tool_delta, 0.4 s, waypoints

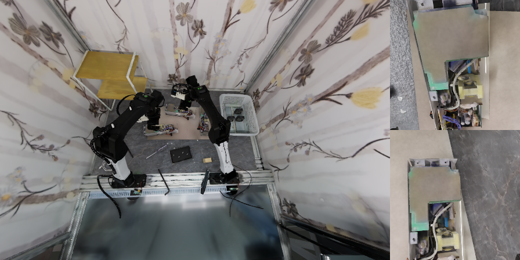R -38 713 511, -54 81 23, 17 -16 97, 93. L -194 727 346, 0 100 -1, -7 1 100, 95. Camera 856, 8 92 39, 100 -8 0

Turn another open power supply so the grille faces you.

R486483538511500502501 L500500501500499500500
